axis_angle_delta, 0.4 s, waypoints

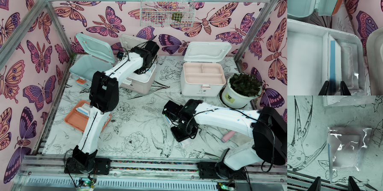R 132 -126 62, -3 -4 -100, 44 -90 3, 40. L 518 131 146, 58 43 -69, 82 -33 48, 15. Camera -161 37 842, 56 3 -83, 4 -100 -1

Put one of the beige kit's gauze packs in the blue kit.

right position: 5.3 -2.6 8.1; rotation: -0.16 -0.55 0.82 17.6
left position: 0.0 0.0 0.0; rotation: 0.96 -0.26 0.08 0.1; gripper: 1.1
